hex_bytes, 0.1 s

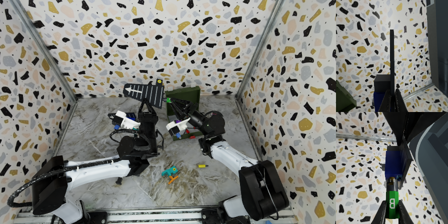R 19 499 471, -79 -36 49, 24 -93 -28, 17. L -84 462 433, -11 -31 94, 25 -93 -27, 5. Camera 884, 0 77 64, 100 0 0

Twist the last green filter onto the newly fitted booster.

80A80480F80381480AF92800800800800800800FFF
